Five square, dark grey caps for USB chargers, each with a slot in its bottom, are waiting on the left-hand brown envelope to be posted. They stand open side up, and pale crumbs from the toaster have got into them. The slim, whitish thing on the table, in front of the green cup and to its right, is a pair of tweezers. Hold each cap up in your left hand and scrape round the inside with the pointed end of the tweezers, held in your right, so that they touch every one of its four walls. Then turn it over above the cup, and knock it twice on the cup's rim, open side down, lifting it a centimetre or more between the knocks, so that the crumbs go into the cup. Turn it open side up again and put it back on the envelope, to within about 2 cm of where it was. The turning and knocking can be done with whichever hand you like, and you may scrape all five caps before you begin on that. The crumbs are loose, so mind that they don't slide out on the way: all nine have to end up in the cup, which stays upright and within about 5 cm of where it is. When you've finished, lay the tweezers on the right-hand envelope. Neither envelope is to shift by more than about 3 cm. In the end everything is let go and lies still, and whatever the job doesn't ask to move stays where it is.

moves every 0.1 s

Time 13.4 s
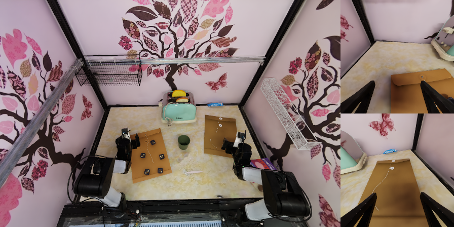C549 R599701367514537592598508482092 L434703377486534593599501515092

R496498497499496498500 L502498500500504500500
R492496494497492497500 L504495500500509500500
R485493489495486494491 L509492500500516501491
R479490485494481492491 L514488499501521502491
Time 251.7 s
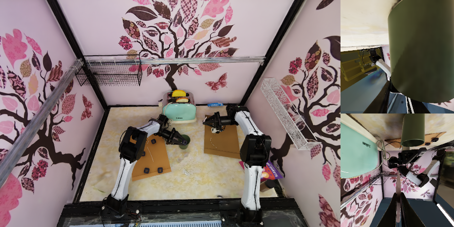C549 R551676383403522506494500400009 L522701363591519463540486591030

L502487496498501493490
L501492497500501496490
L501495498
L500496498
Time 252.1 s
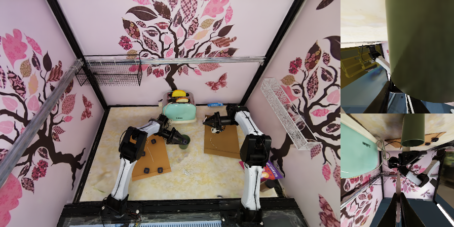C549 R551676383403522506494500400009 L522699362591515463539486591030

L500496498
L501497498
L501497499
L500498499
L500498500
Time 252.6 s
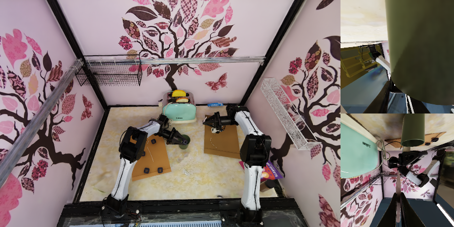C549 R551676383403522506494500400009 L523699362591515462540485591030

L500498500
L500498500
L500498500
L500498500
L500498500
L500498500
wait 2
L493493490507501497490
L486488480515502494490
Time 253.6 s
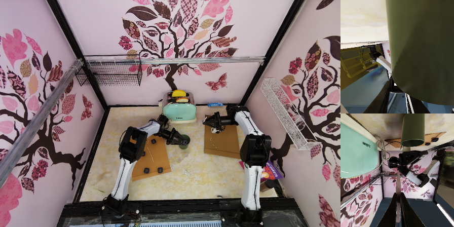C549 R551676383403522506494500400009 L522699360591515462540483590030

L479482471520503491490
L475477469524503490490
L481482477520503491490
L487490488534504485490
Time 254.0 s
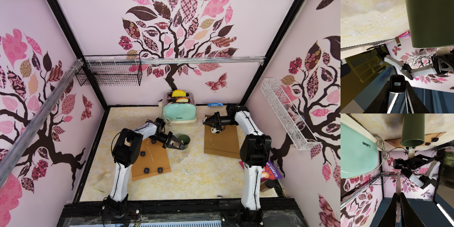C549 R551676383403522506494500400009 L517692351591514461542461582030

L493498497550507479490
L495501500564509473490
L496499502573510470490
L496499503576510468490
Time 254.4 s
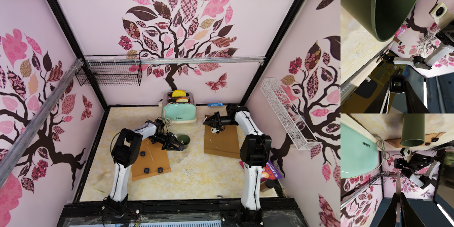C549 R551676383403522506494500400009 L516692350591514460532416543030

L497499504579510467490
L497499504580511466490
L497499504581511466490
L497498505582511465490
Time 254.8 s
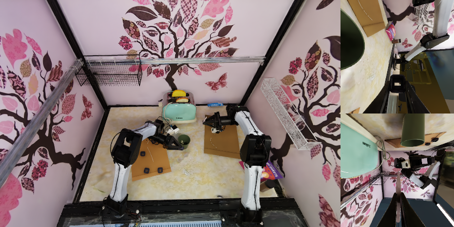C549 R551676383403522506494500400009 L516692349591514460502404472030

L497498505583511465490
L497498506582511465490
L498498506582511466490
L484489507565503479490
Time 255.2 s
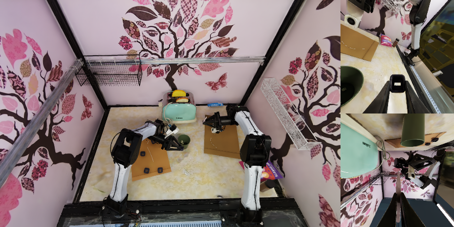C549 R551676383403522506494500400009 L516692349591514460471452417030

L471481508547494490490
L460487509534487499490
L458498515529484504490
L466513516521486506490
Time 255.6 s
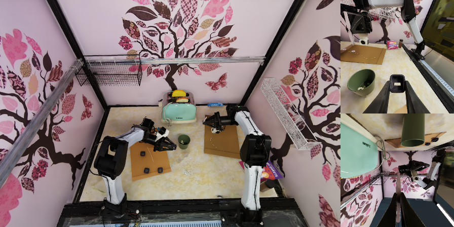C549 R551676383403522506494500400009 L505686347595518474477482404030

L471531515515486508490
L472538515514486509490
L470540514514485509490
L479525516514489507490
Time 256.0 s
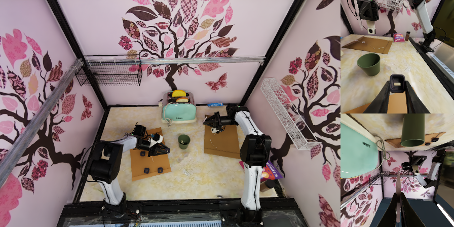C549 R551676383403522506494500400009 L495698347596527489492489401030

L482526518515489507490
L483530517516488507490
L481536514515486507490
L484534517515485507490
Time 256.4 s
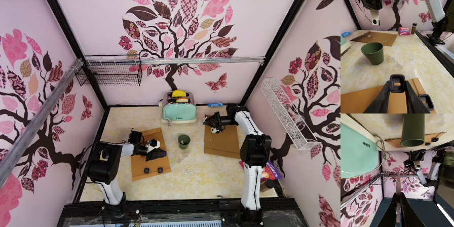C549 R551676383403522506494500400009 L490708346595532500501497400030

L489528521517485507490
L492518522515488506490
L494517520508491505490
L495518517503494504490
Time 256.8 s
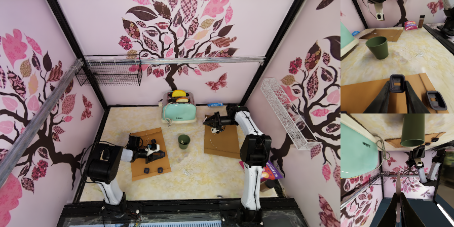C549 R551676383403522506494500400009 L489712348593535510509506401030

L495522511498495504490
L495522508497496504490
L495516509499496503490
L496515508499497503490
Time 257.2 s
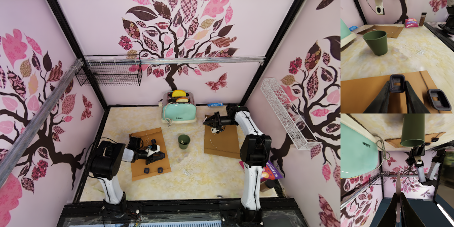C549 R551676383403522506494500400009 L488717348593536510510502400030

L496515508499497503490
L496516507499497503490
L495516507499497503490
L495516507499497503490
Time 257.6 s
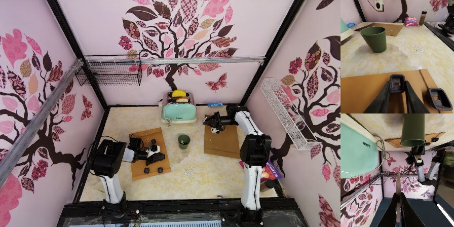C549 R551676383403522506494500400009 L488719347592537509510499400030

L496513508500497503490
L496511509501497503490
L496508510502497503490
L496508510502497503490
L496508510502497503490
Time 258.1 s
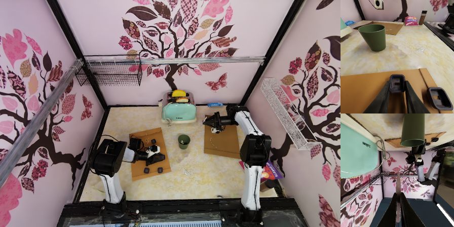C549 R551676383403522506494500400009 L488721347592538508510497401030

L496508510502497503490
L496507509502497502490
L497503507502498501490
L498501505
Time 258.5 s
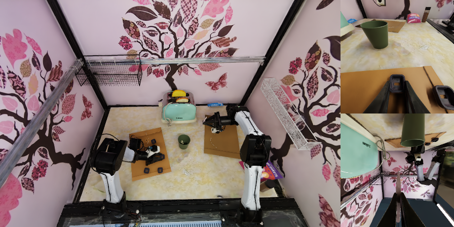C549 R551676383403522506494500400009 L487723349591539511512499401030

L500500502
hold
hold
hold
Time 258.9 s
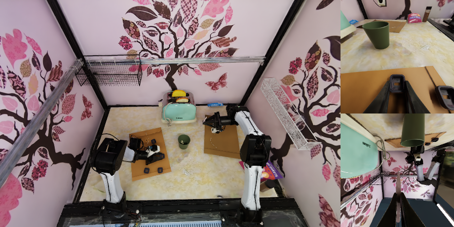C549 R551676383403522506494500400009 L487722350591539512512500401030

hold
L500500498499500500523
L500500498499500500523
L500500498499500500515
